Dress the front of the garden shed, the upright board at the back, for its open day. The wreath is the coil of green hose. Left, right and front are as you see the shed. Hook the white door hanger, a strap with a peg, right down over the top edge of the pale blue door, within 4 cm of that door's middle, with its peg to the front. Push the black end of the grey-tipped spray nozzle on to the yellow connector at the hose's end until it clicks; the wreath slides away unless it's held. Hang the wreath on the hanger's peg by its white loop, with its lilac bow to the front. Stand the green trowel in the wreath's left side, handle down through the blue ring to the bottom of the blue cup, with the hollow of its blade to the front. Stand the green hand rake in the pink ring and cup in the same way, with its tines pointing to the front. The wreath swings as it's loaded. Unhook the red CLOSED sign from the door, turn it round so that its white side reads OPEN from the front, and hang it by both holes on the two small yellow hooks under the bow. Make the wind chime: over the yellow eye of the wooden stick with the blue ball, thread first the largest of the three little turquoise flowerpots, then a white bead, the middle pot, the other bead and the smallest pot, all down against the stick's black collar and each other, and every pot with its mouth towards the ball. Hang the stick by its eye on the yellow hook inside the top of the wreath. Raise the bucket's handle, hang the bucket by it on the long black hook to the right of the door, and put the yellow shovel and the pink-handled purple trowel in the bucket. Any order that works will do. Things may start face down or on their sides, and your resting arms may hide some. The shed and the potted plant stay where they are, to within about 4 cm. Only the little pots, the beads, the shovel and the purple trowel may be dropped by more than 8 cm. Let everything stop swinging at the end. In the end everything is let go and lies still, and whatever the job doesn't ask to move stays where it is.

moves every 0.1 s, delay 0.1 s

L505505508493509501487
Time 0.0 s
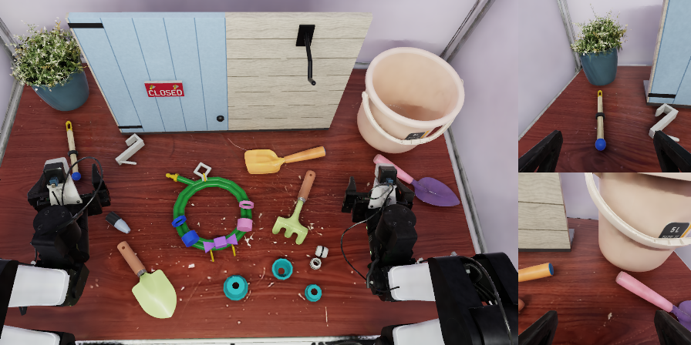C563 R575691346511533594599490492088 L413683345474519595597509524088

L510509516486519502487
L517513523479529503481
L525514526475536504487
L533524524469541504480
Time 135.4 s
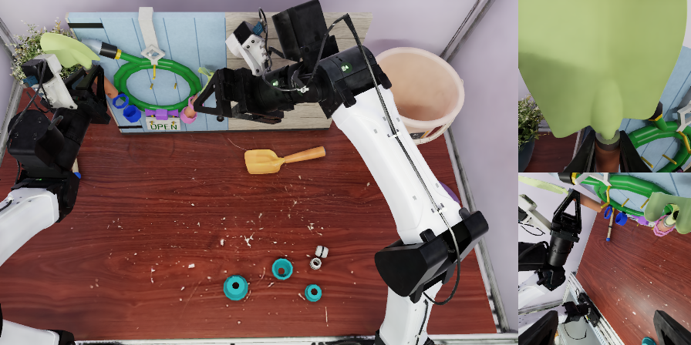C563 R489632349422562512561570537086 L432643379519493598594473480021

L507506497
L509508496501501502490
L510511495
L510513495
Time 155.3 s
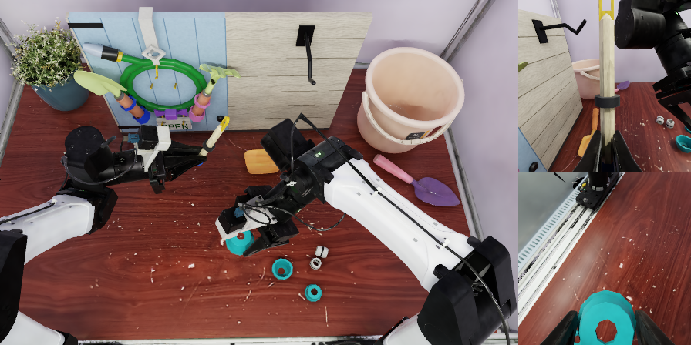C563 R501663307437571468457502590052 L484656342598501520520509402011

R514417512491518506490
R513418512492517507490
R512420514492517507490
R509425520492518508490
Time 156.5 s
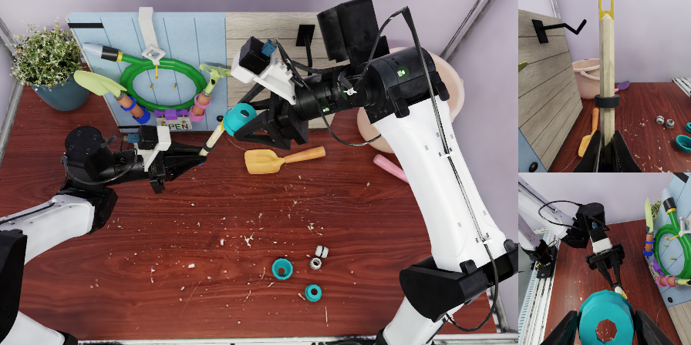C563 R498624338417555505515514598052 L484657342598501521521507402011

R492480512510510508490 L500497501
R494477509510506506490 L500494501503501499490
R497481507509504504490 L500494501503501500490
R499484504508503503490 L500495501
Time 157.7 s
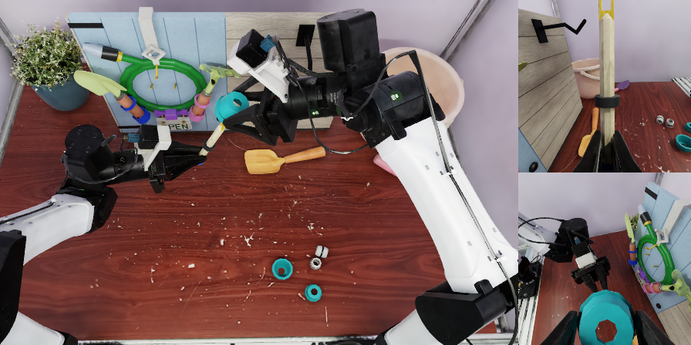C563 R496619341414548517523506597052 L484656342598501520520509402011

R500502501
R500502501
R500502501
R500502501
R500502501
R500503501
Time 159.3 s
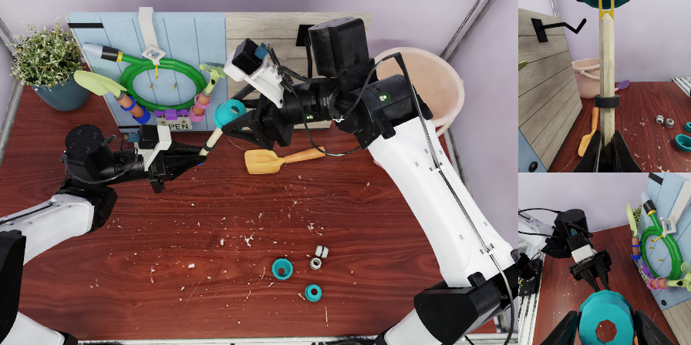C563 R495626341415551514522510597052 L484656342598501520520509402011

R495502500503500503490
R496496500503500503490
R497494498503501502490
R498491497503501502490
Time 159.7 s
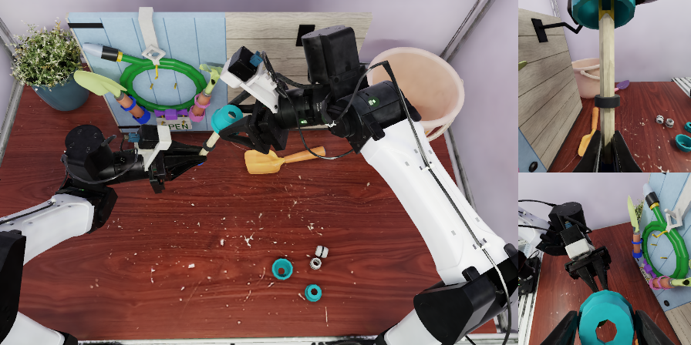C563 R494629342415550514522510597052 L484656342598501520520509402011

R499492497502501502490
R498498498502501502490
R496503498502501502490
R496503497
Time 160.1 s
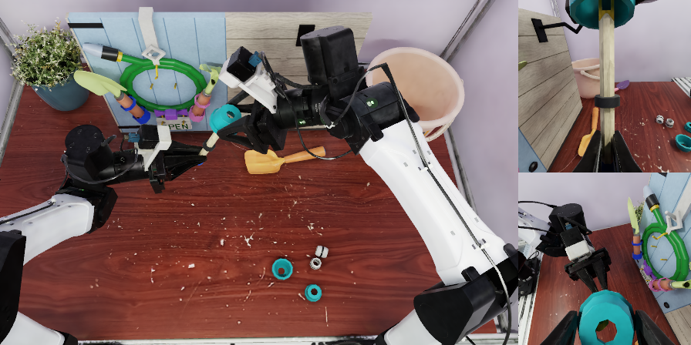C563 R493629342414550514521510597052 L484656342598501520520509402011

R496502498
R497501500503501501490
R497500500503501501490
R498499499503501501490
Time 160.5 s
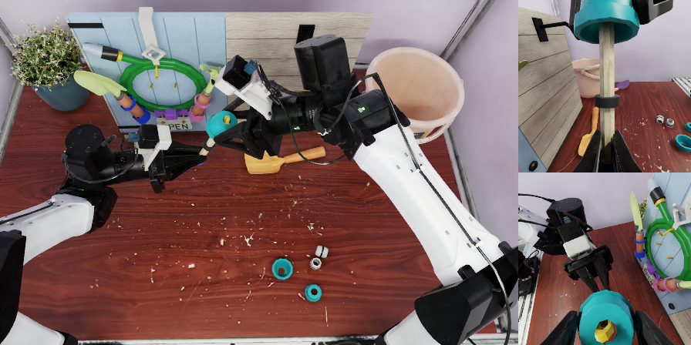C563 R492633341414550513521510597052 L484656342598501520520508402011

R497500499503502502490
R497501499502502501490
R498499500503502501490
R499494500503501502490
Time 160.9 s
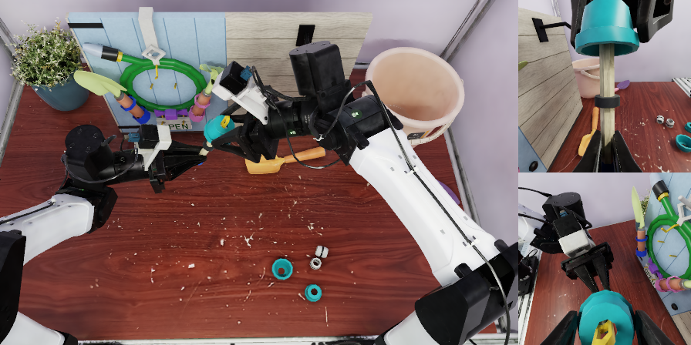C563 R491636341414550513521510597052 L484656342598501520520509402011

R500494500503501502490
R501494500503501502490
R501493499502502501490
R501493499
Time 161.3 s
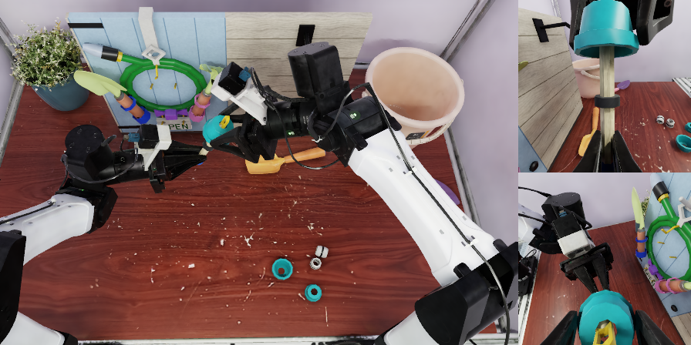C563 R490636342414550514521510597052 L484656342598501520520509402011

R501493499
R501493499
R501494499
R500496500
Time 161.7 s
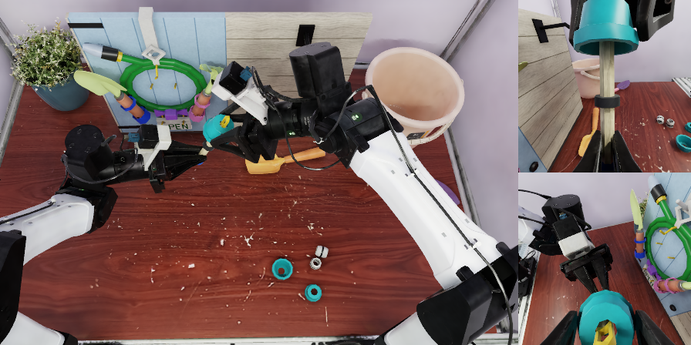C563 R491634341414549515522509597052 L484656342598501520520509402011

hold
R500502500
R500502500
R500502500
R500502500
R500502500
R500502500
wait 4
R499501500500499500514
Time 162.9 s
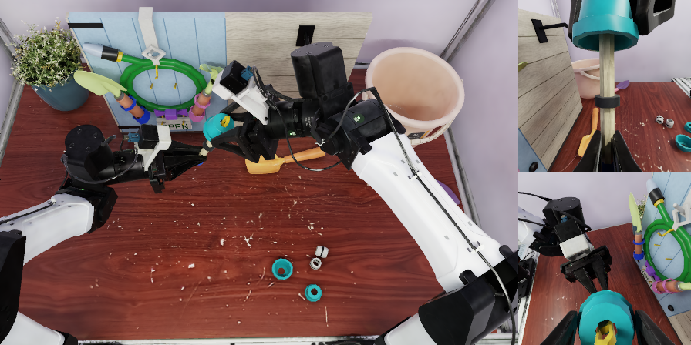C563 R491634341414549516523508597051 L484656342598501520520509402011

R500501500500499500514
R500501500500499500513
R500501500
hold
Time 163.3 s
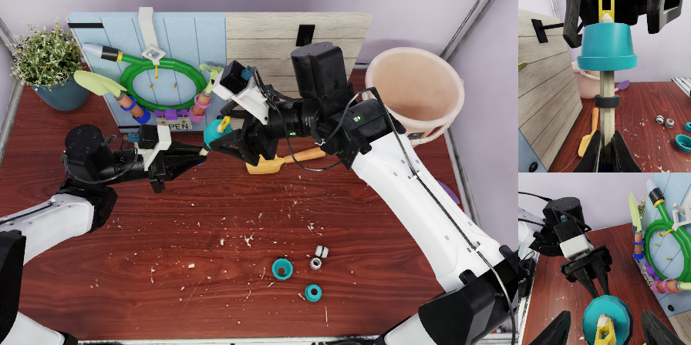C563 R491634341414549516523508597064 L484656342598501520520509402011

hold
hold
hold
R514493498
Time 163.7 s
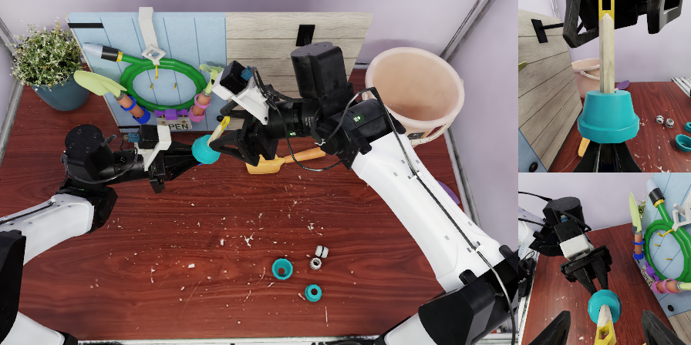C563 R491634341414549516522508597064 L484656342598501520520509402011

R529485496
R538487491496504499500
R543487487493508497500
R537501476486514494496
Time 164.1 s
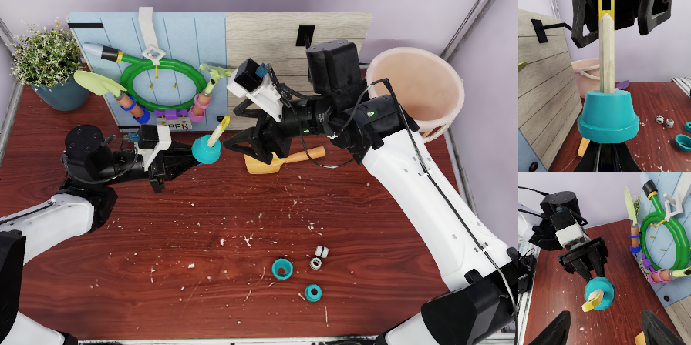C563 R498634342415550517525510596064 L484656342598501520520509402011

R532521470478520491500
R533542471470527488494
R535552476466532486500
R536553478465534485495
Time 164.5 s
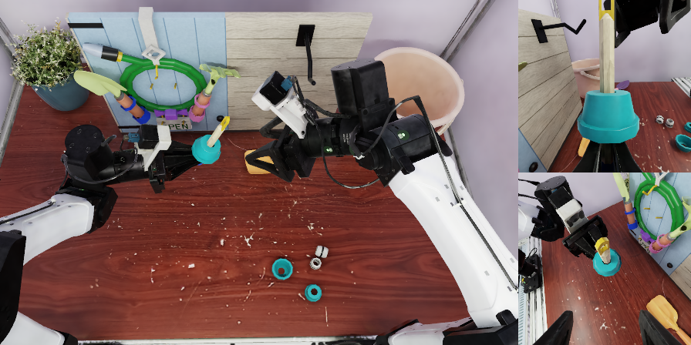C563 R508638334422559521542524588059 L484656342598501520520509402011

R535552477465535485500
R535550476465536485495
R535549475466536484500
R537549475466537484495
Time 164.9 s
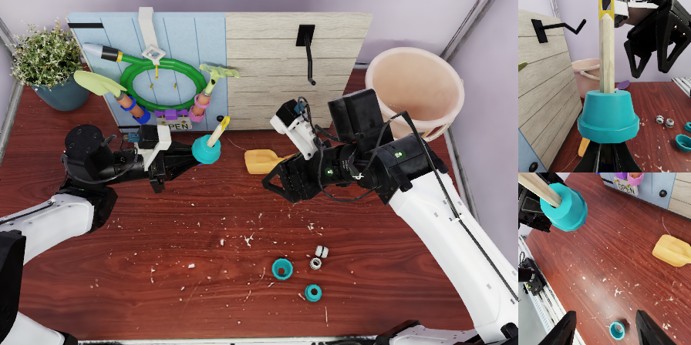C563 R518656327440578518572543554052 L484656342598501520520509402011

R538549474467537483500
R538549473467537483500
R538548474468537482500
R538549474467537481500
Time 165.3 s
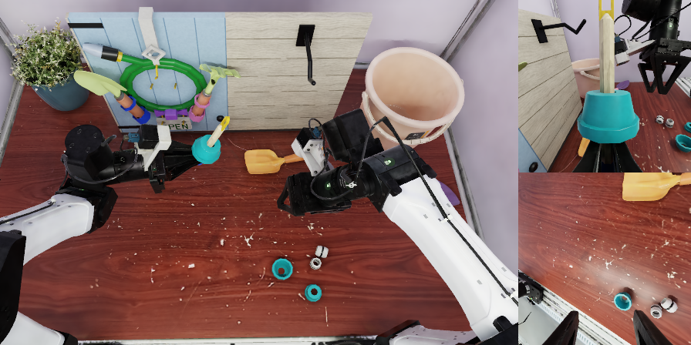C563 R525668321455589510588543519049 L484656342598501520520509402011

R538552474466537481500
R540554474466538480500
R541553472466538480500
R539548472467535481500
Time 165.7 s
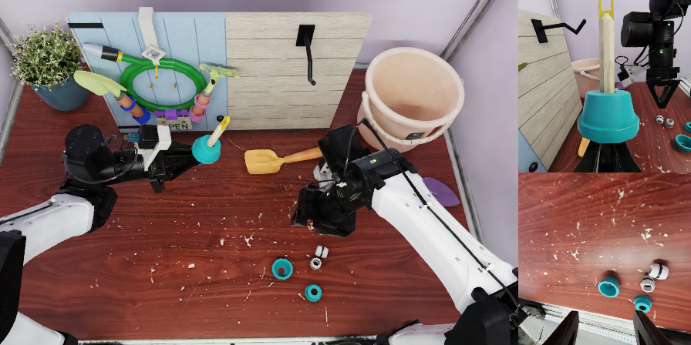C563 R534683314470595493593528477049 L484656342598501520520509402011

R537545472469533482500
R527530478477524486500
R518515483486514490500
R511504489493507493500
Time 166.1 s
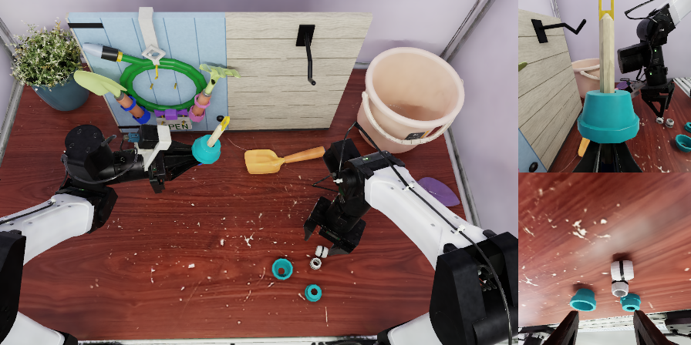C563 R542696309477594476585507447049 L484656342598501520520509402011

R510502490494504494500
R510502490495503494500
R509501490495503494500
R509501490495502495500
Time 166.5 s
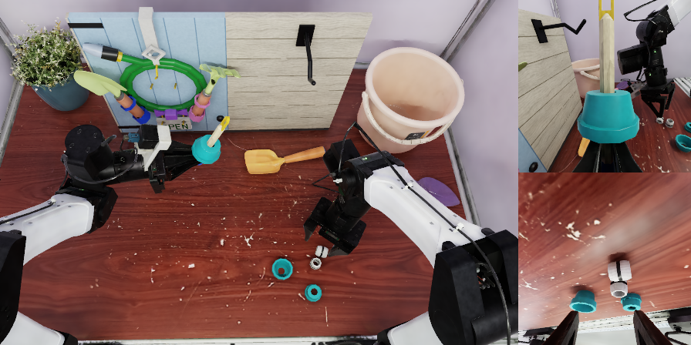C563 R543696309478594475583504444049 L484656342598501520520509402011

R507501491496501496500
R504501494497501498500
R502501496
R501500499
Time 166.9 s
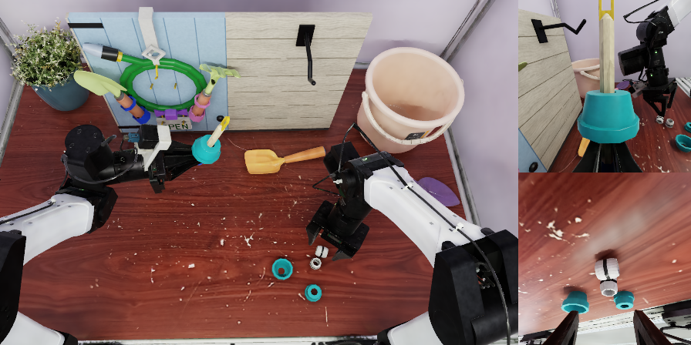C563 R544696307481594472582499443049 L484656342598501520520509402011

hold
hold
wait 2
R497510498
R495518496500499500500
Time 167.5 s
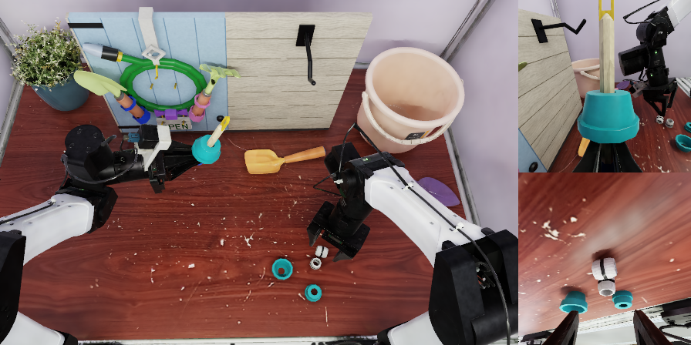C563 R545697306481594471582499442049 L484656342598501520520509402011

R495521496
R494520500
R492518502
R491516502502499501500
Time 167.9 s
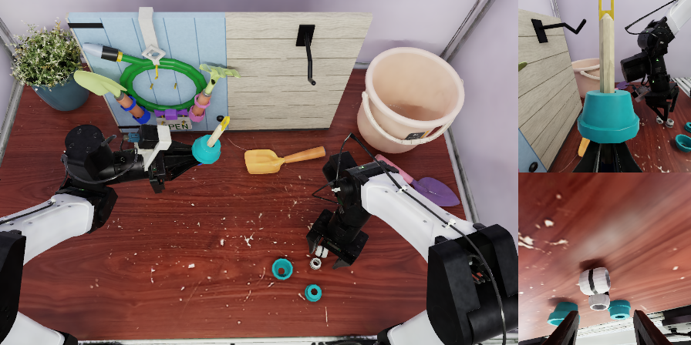C563 R545703304482594470581497442049 L484656342598501520520509402011

R492512503
R493510503
R493509502
R493510500
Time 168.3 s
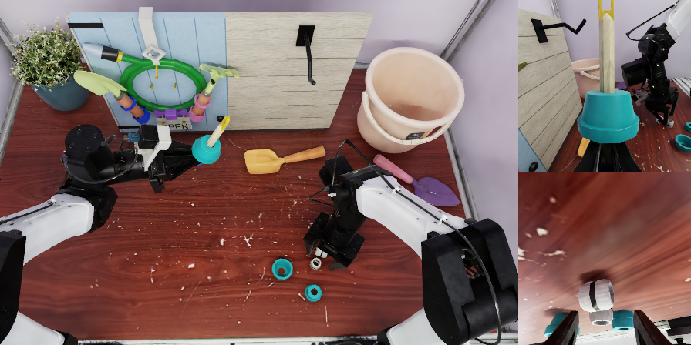C563 R544706304482594470581497442049 L484656342598501520520509402011

R494509500
R494509501
R493509501
R493507501
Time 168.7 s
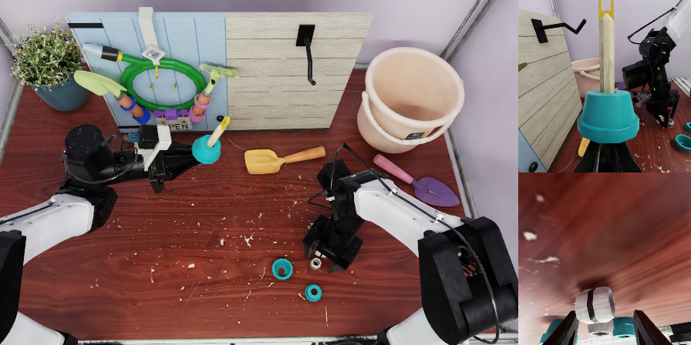C563 R544708303482594470581497442049 L484656342598501520520509402011

R494505501
R495503502
R495502501
R495502501
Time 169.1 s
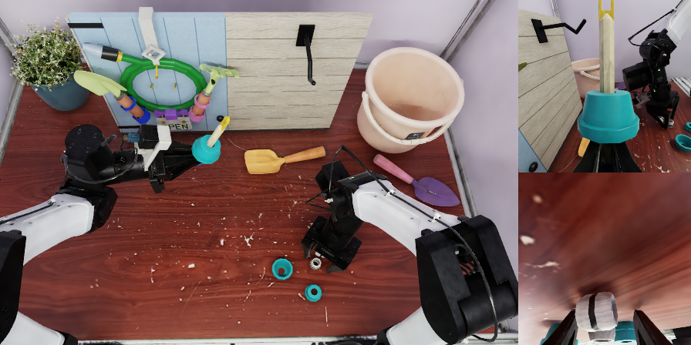C563 R544709303482594470581497442049 L484656342598501520520509402011

R495502501
R496502501501499501479
R497501500501499501479
R498501500500500501489
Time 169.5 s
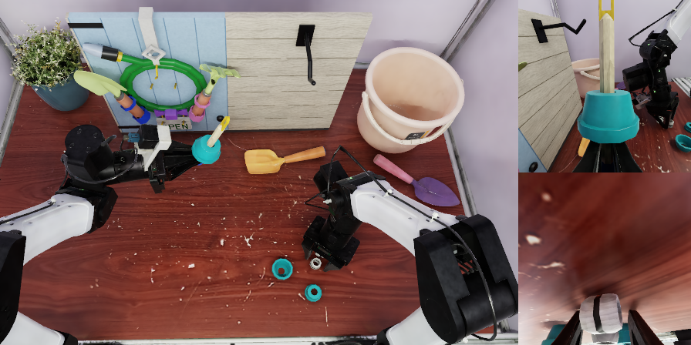C563 R543709303482594471582498443029 L484656342598501520520509402011

hold
hold
hold
R500499500500500501471
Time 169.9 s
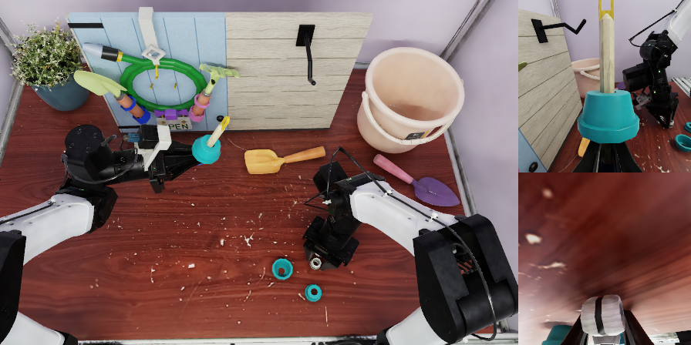C563 R543709303482594471582498443029 L484656342598501520520509402011

R500499500500500500471
R500500500500500500479
R500500500500500500479
R500500500500500500479
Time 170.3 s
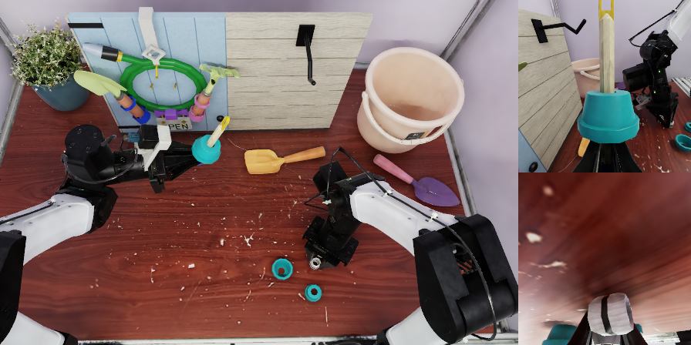C563 R542709303482594471582498443022 L484656342598501520520509402011

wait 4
R500485500 L511511496503504501490
R500470500 L522522491506508502490
R499453501502501500490 L535535484505513502490
R497440502504502500490 L542546480502515503490
R494430499506507501490 L539538480501514502490
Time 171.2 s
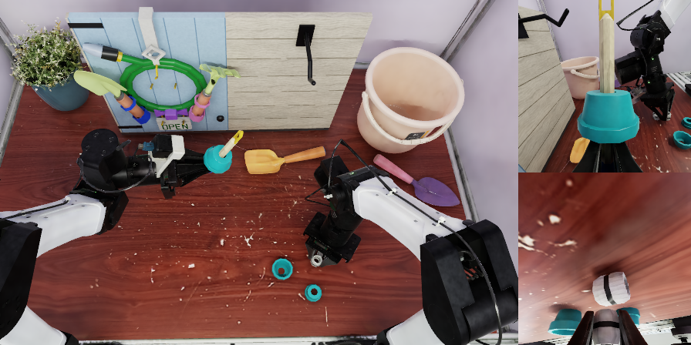C563 R542700305481594473582500442022 L493665338599504510510510401011

R492425495506511500490 L534526482502513500490
R490421492506516502490 L529510487505510499490
R489418492506519504490 L527504490507509498490
R489418494504522507490 L518502494505506498490
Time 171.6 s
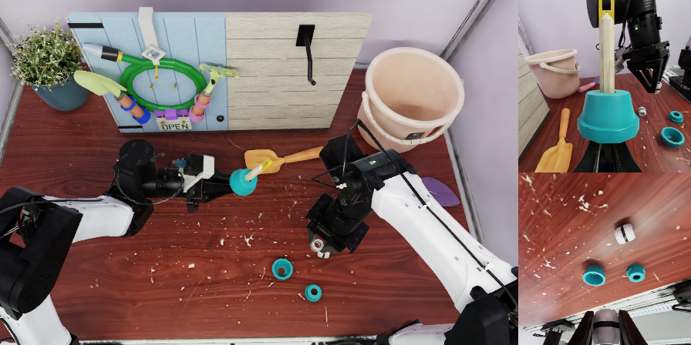C563 R537677306475596486574509434022 L503670332600505499499512401011

R489419496502524509490 L510504498503504499490
R486422503499526513490 L504506500
R484425509498527516490 L503506501
R479435520495526519490 L503506501
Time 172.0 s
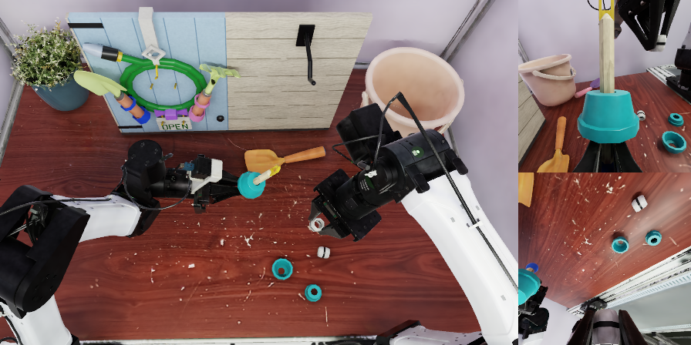C563 R533654308463593496558520421022 L505670331600504497497514401011

R475447530492526521490 L503506500
R473467533491521520490 L502506499
R474478531492517519490 L501503498
R475485527494513518490 L501501498
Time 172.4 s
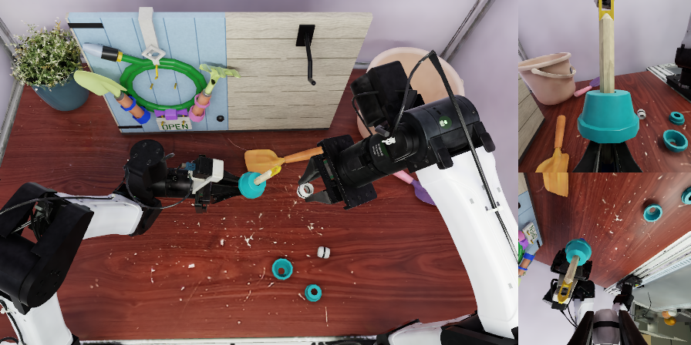C563 R525640317447585501534523409022 L505671332600504497496514401011

R476486529497511518490
R482487523500507513490
R489488517502505509490
R495489511503503506490
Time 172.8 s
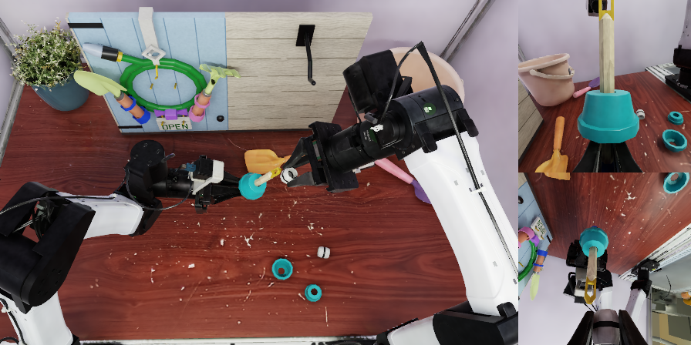C563 R519639323437577500522518404022 L505671331600504496495514401011

R497489508504502505490
R498490507505501504490
R499491507505501503490
R500492506504501502490
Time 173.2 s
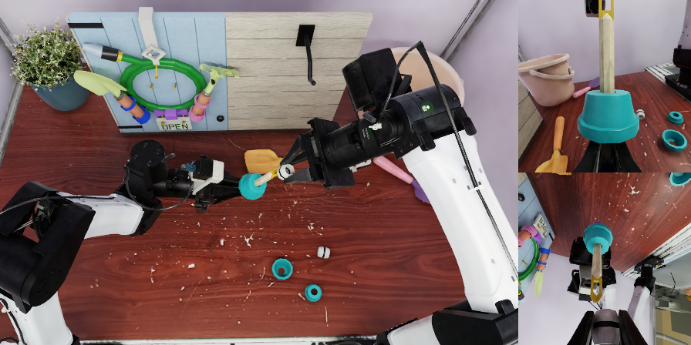C563 R518638324435576502521520404021 L505671331600504496495514401011

R500493504504500502490
R500494502503500501490
R500496500
R500497499
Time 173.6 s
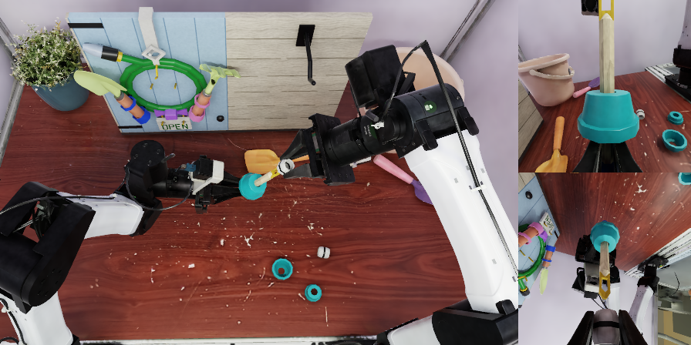C563 R518637325434575504520522404021 L505671331600504496495514401011

R500497498
R500498498
R501498498
R501499498
R500499499
hold
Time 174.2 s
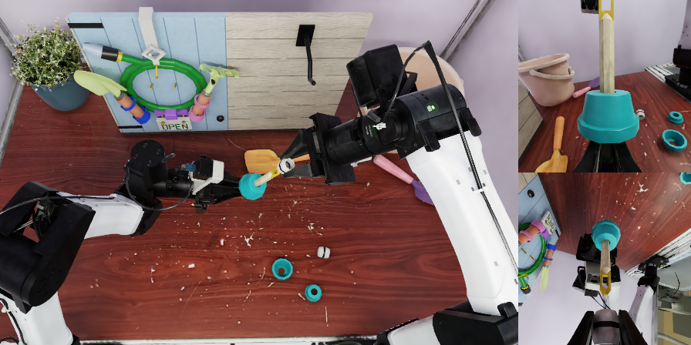C563 R518636325434575504520523405021 L505671331600504496495514401011

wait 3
R500506501
R500511503499499501490
R500513504
R500514503
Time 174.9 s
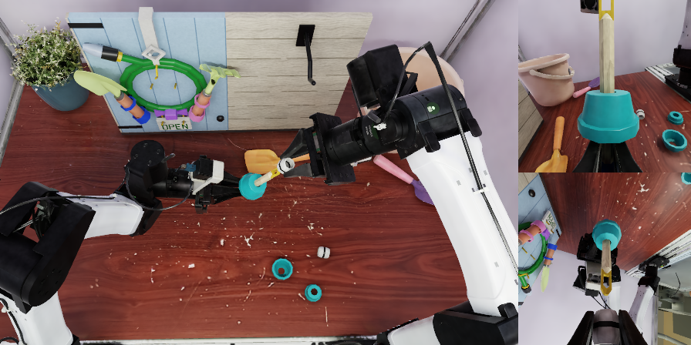C563 R518637325434575504520523405021 L505671331600504496495514401011

R500509503
R500506502
R500504501
R500505501
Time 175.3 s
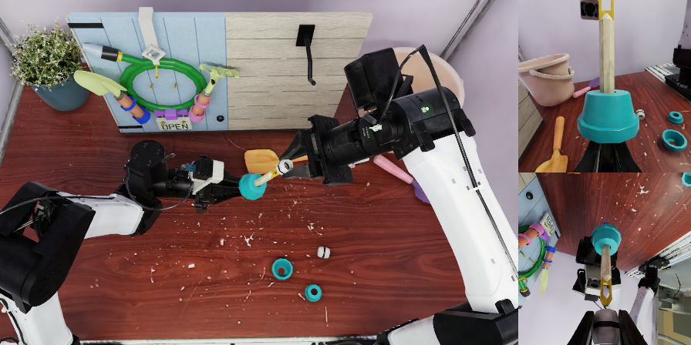C563 R518638326433575504520523405021 L505671331600504496495514401011

R497510501
R495514501
R495511501
R494508501
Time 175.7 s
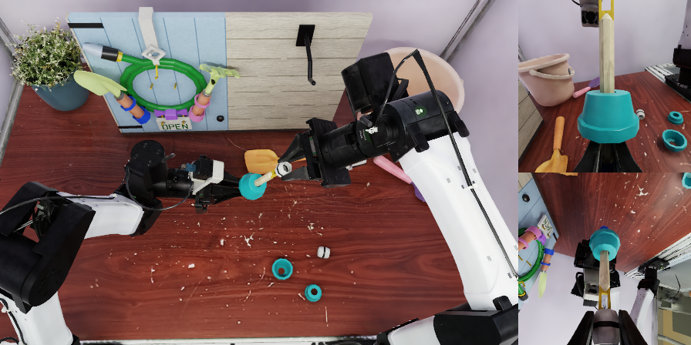C563 R518642326433574503520522404021 L505672331600504496495514401011

R495507501
R494508501
R494509501
R494509501
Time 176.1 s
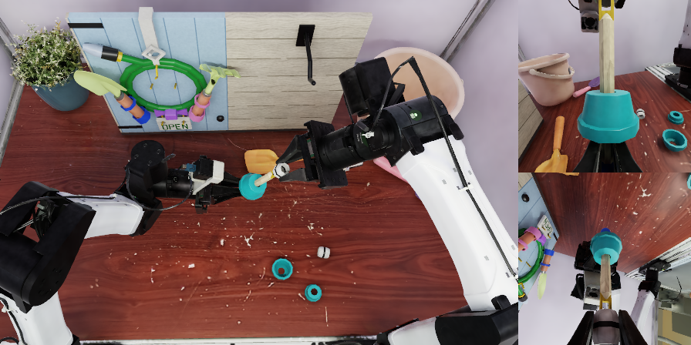C563 R517644327433574503520523405021 L505672332600504496495514401011

R494509501
R494508501
R495506500
R497503500
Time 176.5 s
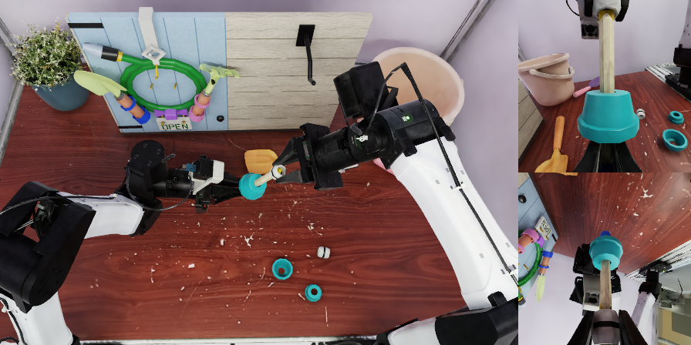C563 R516647327432574503520523405022 L505672332600504496495514401011

R498502500
R498502499
R498502499
R498502499
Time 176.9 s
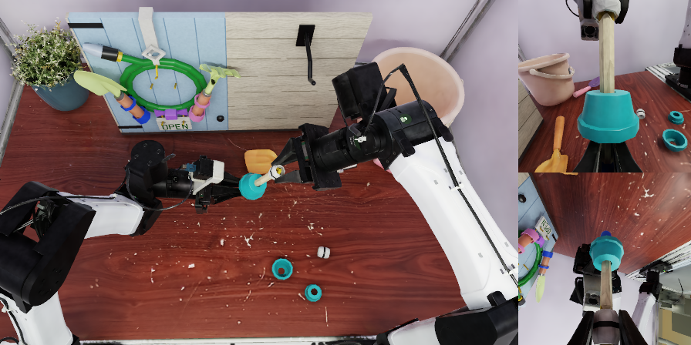C563 R515647327432573503520523405022 L505672332600504496495514401011

hold
hold
hold
hold
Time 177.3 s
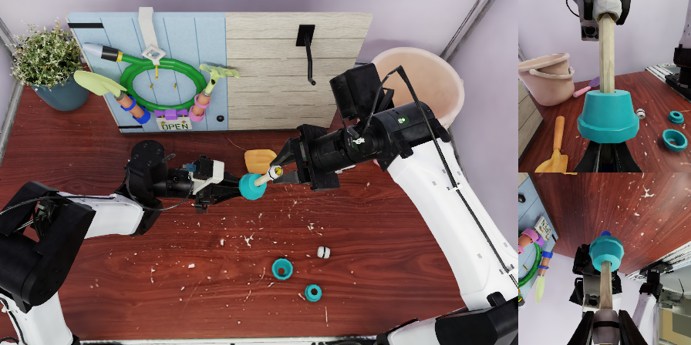C563 R515647327433574504520523405022 L505672332600504496495514401011

hold
hold
R500500500499500500514
R500500500499500500514
R501500500499500500512
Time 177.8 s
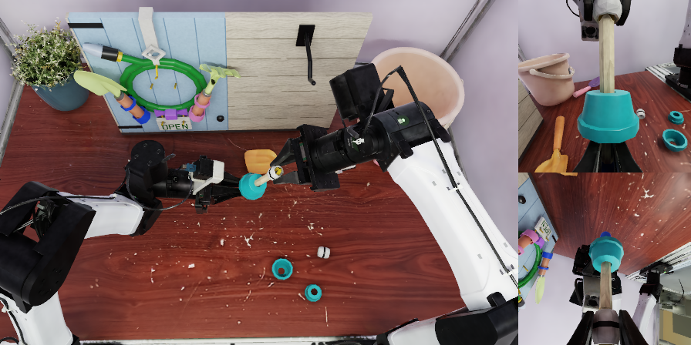C563 R515647327433574504520523405028 L505672332600504496495514401011

hold
R500500499
R500500500
hold
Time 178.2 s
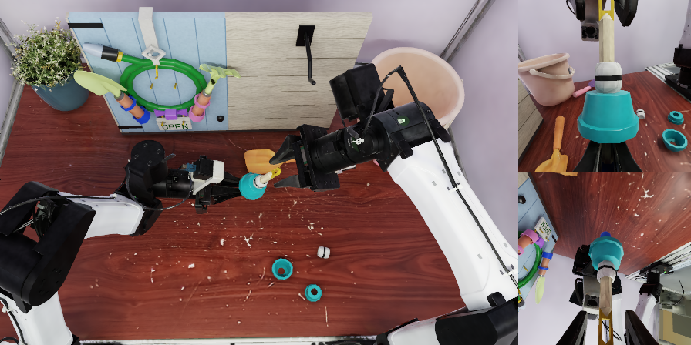C563 R515647327433574504520523405034 L505672332600504496495514401011

hold
R512487500
R524475500
R521465497507493498500
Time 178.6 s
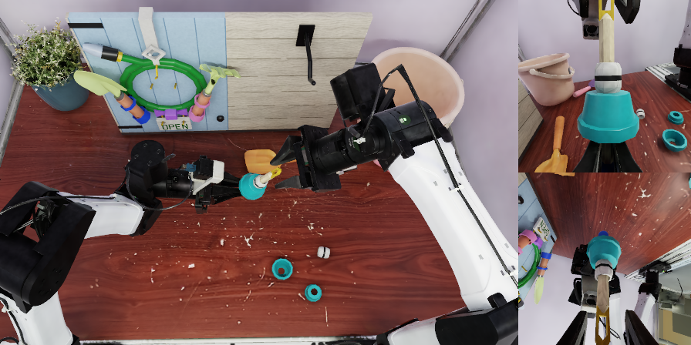C563 R517643327433574504519523405034 L505672332600504496495514401011

R514467493512486495500
R499478487516478491510
R492487486520474487510
R488495483522470484512
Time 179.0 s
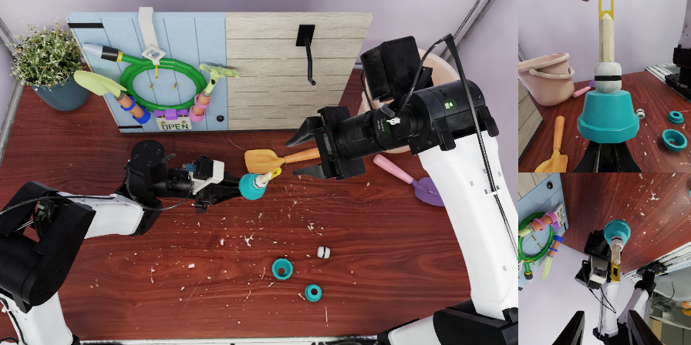C563 R519630325435575508534539414043 L505672332600504496495514401011

R488498484525468483507
R489503484526465482511
R490507484526463481508
R491514483524461480511
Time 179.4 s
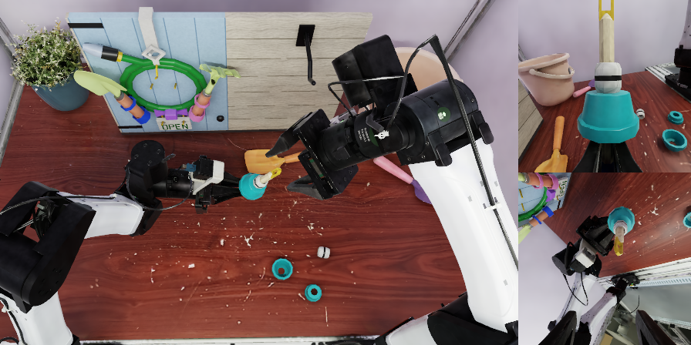C563 R514627317443582507565550443057 L505672332600504496495514401011

R493519484523460480507
R495525484522458479509
R496529484521457479506
R498536484518456479500
